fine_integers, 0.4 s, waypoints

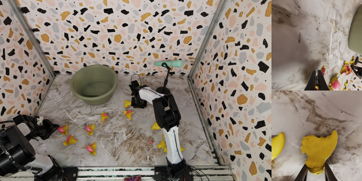R 419 -132 18, 22 -3 -98, -9 -100 1, 29. L 255 381 40, 57 -37 -73, 56 -48 68, 4. Camera -161 -72 876, 65 -4 -76, -2 -100 3
41946,-13186,1824,31022,-1381,3464,2938,25497,38094,3984,22155,10639,5101,387

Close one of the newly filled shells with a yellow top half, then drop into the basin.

37930,-9083,7037,32375,-155,3600,0,27521,29568,11315,23088,10061,5204,0
